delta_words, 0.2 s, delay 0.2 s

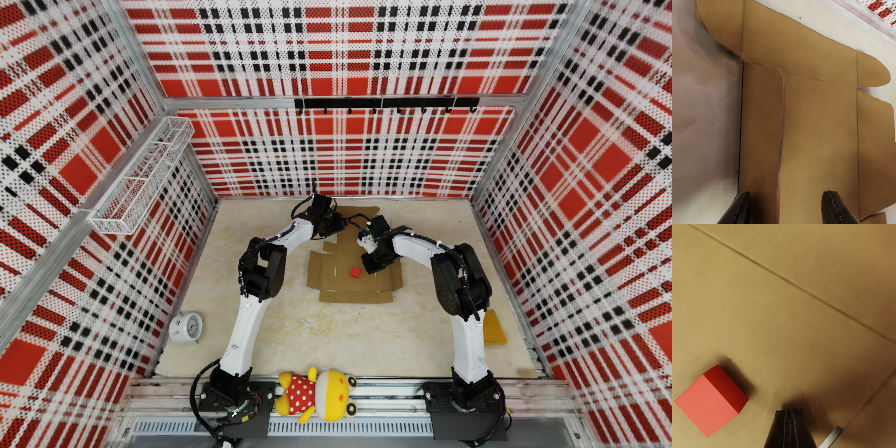R 111 866 501, -28 95 12, 87 20 46, 0. L 8 837 677, 49 71 51, 83 -56 -1, 40. Camera 882, -1 77 63, 100 1 0

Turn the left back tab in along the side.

R right 13 down 21 near 17 tipnear 4 tipright 3 L right 9 up 3 away 1 tipaway 0 close 1
